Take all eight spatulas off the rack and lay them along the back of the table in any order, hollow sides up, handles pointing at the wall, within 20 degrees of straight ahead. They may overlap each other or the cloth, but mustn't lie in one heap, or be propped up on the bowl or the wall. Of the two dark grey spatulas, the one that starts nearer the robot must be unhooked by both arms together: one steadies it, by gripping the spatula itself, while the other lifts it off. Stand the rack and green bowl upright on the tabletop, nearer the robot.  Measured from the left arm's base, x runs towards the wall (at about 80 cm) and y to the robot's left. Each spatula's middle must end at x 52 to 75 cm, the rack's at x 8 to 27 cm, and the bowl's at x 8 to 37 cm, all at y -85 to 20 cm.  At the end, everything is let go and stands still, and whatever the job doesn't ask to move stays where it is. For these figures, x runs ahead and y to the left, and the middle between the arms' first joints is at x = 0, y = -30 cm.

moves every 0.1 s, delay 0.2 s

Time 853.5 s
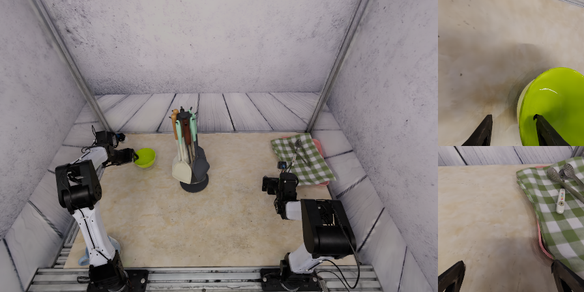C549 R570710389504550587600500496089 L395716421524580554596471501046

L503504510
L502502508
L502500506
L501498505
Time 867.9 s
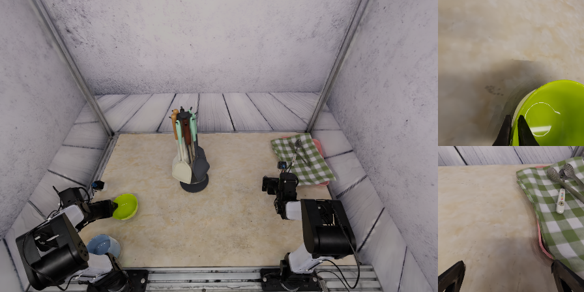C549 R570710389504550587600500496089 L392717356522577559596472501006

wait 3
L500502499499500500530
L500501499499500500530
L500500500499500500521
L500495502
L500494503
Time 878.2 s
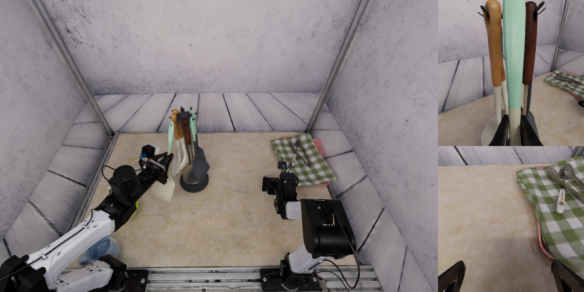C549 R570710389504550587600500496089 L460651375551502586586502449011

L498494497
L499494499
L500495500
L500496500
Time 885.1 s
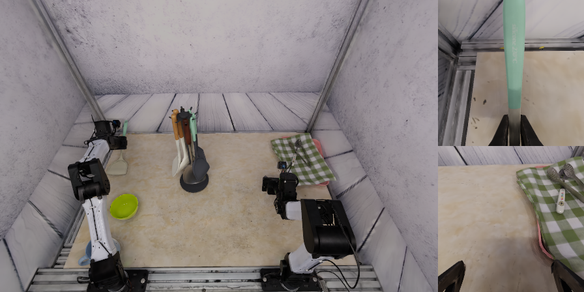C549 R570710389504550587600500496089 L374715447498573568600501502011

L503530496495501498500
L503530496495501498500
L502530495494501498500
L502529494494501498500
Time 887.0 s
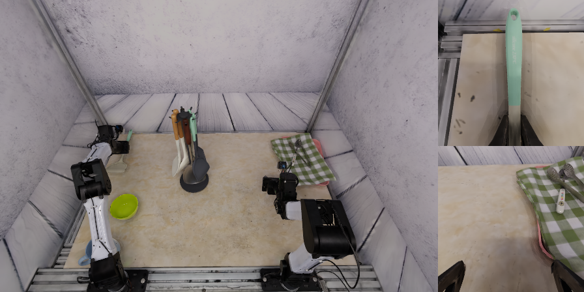C549 R570710389504550587600500496089 L375724446500576564600499501011

R490493500503496501460 L500495502501500500523
R480486500505493503460 L500496501500500500523
R473480500508490504460 L499496501500500501515
R466474500510487505478 L499496501
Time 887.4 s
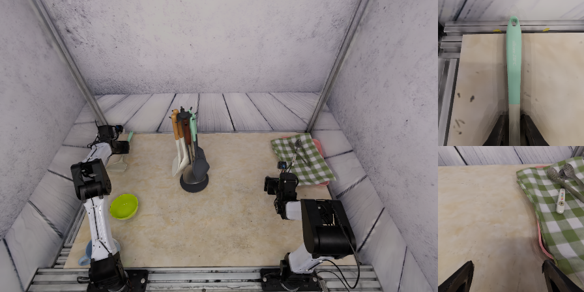C549 R569709389503549587600500497050 L375724446501576565600498501032

R467474500510487506487 L498482496
R469475499509488506500 L498467491
R474479499508490505500 L498460489
R475480499508490505500 L502450484503500500500
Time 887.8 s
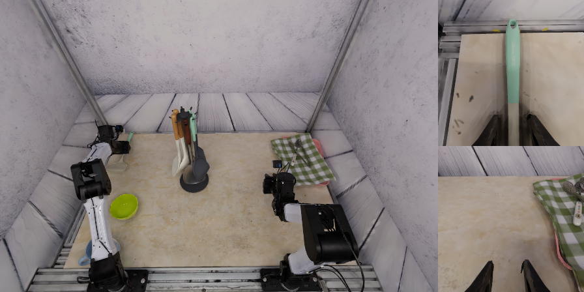C549 R560703389491542590600504509028 L375724444501578563600498501033

R475481499508490505500 L503443481506500500500
R475481498507490505500 L504446480507501500500
R475479498508490505500 L507451478509501498500
R475478498508491505500 L511458475511502497500
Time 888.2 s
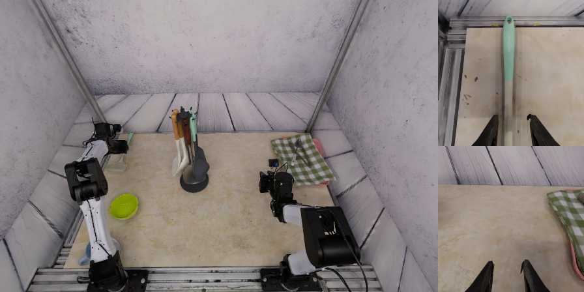C549 R554699389481537591598506518028 L377714437501579561600498501033

R475478498508491505500 L515464471512503496500
R475478498508490505500 L516464473514503496500
R476478498508490505500 L516461477517503495500
R475477499509490505500 L517460478517503495500
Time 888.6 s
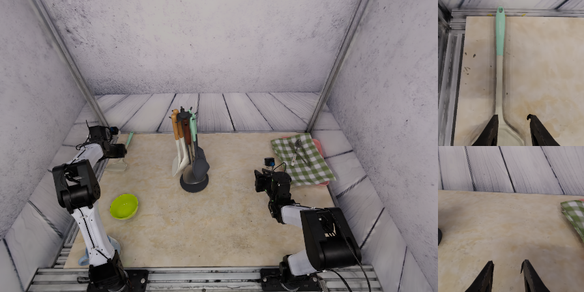C549 R547695389473531591596508526028 L382709423505578562600494499033

R480480499507492505500 L511464490516502496500
R480479499508493505500 L511465489515502496500
R480478500508492505500 L513467484515502496500
R477476500508491505500 L517470473514502494500
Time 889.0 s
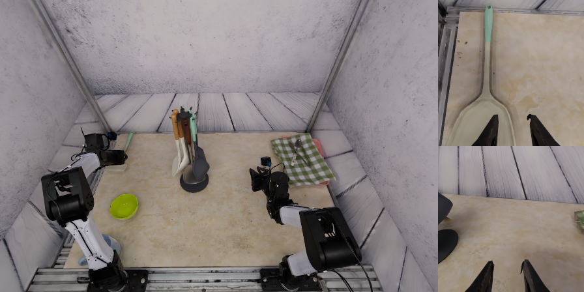C549 R542691389465526590594510533028 L387704414510573568599490497033

R482480500507493504500 L512470484514502496500
R481480501507493504500 L512467486515502496500
R479477502508492504500 L514469484515502495500
R476475502508491505500 L518471473514503494500
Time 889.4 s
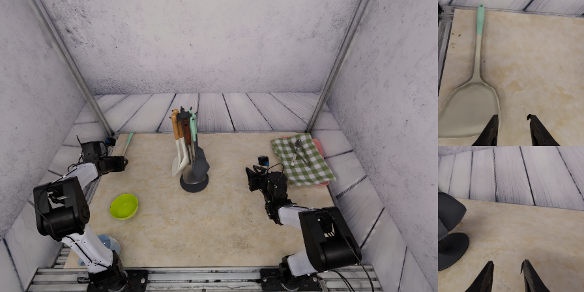C549 R537688388459521589591511539028 L391701404514568572599486495033

R481479502507492504500 L513472483512502495500
R481481502507492504500 L513470484513503496500
R479482502506492504500 L516472481513503495500
R475479502507491505500 L520475471513503494500
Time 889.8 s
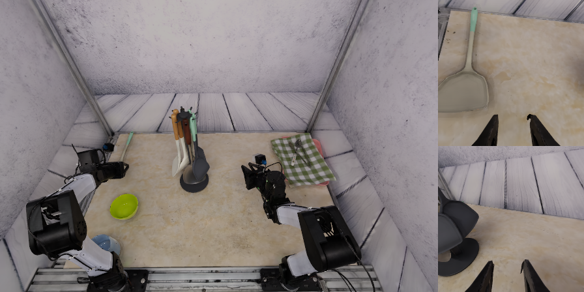C549 R532684388453515587588511546028 L396697395518563575598482492033

R480480501506493504500 L515476481512503495500
R481480501507493504500 L518474484513503495500
R481481501507492504500 L522476483513503494500
R477479501508491505500 L529478475513503493500
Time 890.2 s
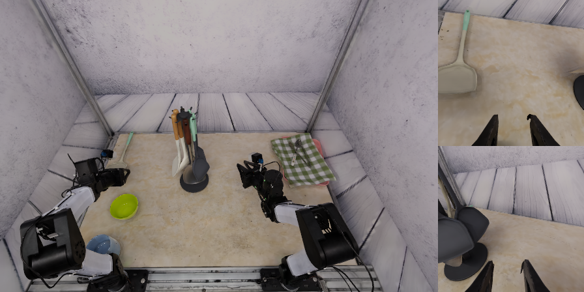C549 R527680388447510584585511552028 L401694386522558579597478489033

R481482501506492504500 L522478484512503495500
R480480500506492504500 L526478489513504494500
R479479500507492504500 L531480489513504493500
R476478500508491505500 L539482483513505492500
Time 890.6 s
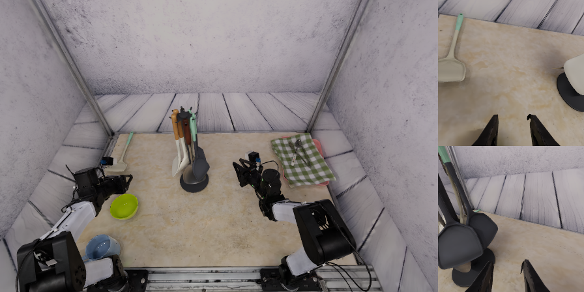C549 R522677388441505581581511558028 L408692377525551582596474487033

R481483500506492504500 L529480490512503494500
R482483500506492504500 L529479496513502494500
R481480500506492504500 L532483498512501493500
R477479500507491504500 L540486495513502493500
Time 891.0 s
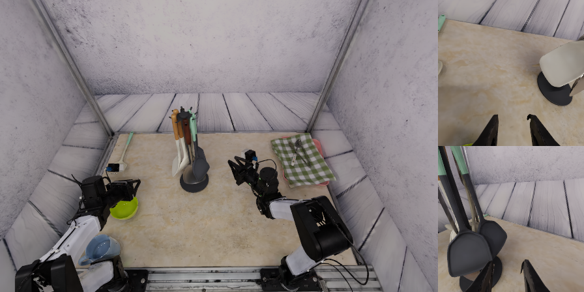C549 R517673388436499577576510564028 L419690371532544584593469480033

R481483499506493504500 L526483499512500494500
R481484499506492504500 L525480504513498494500
R480484499506492504500 L529480507514498493500
R477480499507491504500 L539483505515499492500
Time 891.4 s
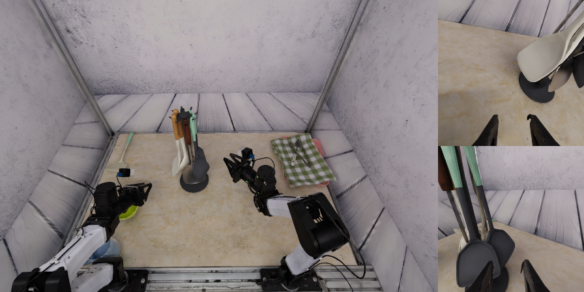C549 R512670388431494572572509569028 L430692368538538584590466475033

R482483498505493504500 L526484506512498493500
R482483498505493504500 L523482510513496492500
R481484499505492504500 L526479513515496491500
R477482499506491504500 L538483511515498491500
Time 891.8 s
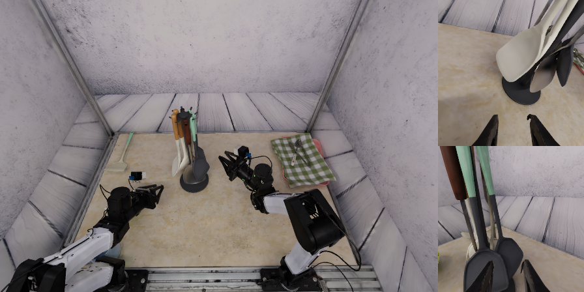C549 R507666388427489568567508574028 L442693368542532585588464470033

R482486498505492503500 L527481509513498491500
R482485497505492503500 L525474510515496490500
R481485498505492503500 L528473511517496489500
R478484499506491504500 L536479509515498489500
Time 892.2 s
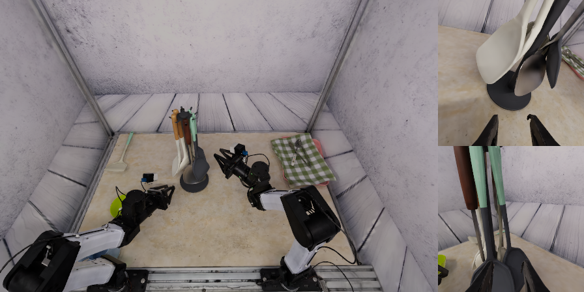C549 R502662388423484562562506578028 L453695369545527585586462466033

R482487498505493503500 L528478508514498489500
R485489498504494503500 L521468511515497488500
R487490498503494503500 L520464512516497487500
R487489499503494503500 L522468511514498488500
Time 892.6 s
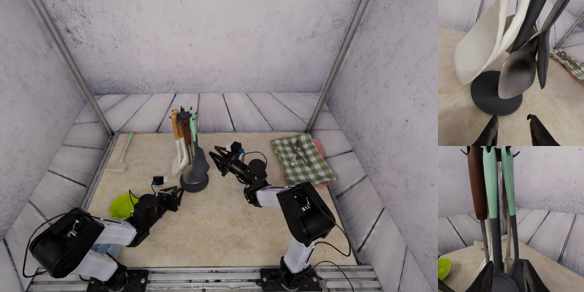C549 R497659387420479556557503582028 L463698369547522585585462463033

R488492499503495502500 L520473508512499490500
R489493498502496502500 L516474507511499490500
R490494498502496502500 L513475507510499491500
R491495499501496501500 L512478506509499492500
